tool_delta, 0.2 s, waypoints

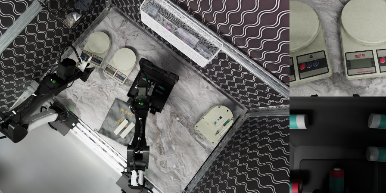R 20 1072 158, 22 89 41, 89 -1 -46, 26. L -309 944 291, 44 71 55, 78 0 -63, 35. Camera 1096, 0 99 13, 100 0 0

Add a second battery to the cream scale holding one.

R509499507502501499501 L500500500500500500501
